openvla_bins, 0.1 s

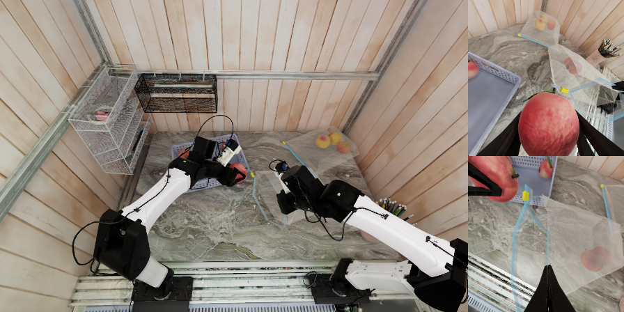R 164 137 726, -25 11 96, 90 -33 27, 1. L 10 61 794, 72 14 68, 59 39 -71, 68. Camera 882, 1 -63 -77

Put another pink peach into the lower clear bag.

128 128 128 128 128 128 0 132 132 122 135 134 131 173
